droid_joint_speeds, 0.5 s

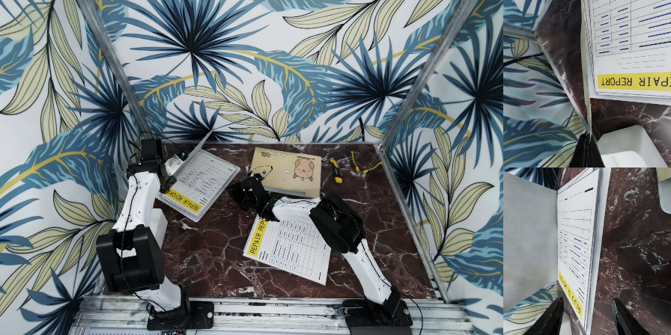R joints 48 134 89 16 0 78, 424 160 58, 58 64 -50, -19 -50 -85, 50. L joints 9 92 79 -44 -10 53, 405 400 191, 50 25 -83, -51 -68 -52, 2. Camera -105 79 896, 62 0 -79, -1 -100 -1

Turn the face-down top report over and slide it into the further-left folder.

[0.46, -0.72, -0.73, -0.44, 1.08, -1.52, 0.45, -0.10, -0.12, -0.25, 0.32, -0.22, -0.03, 1.00]
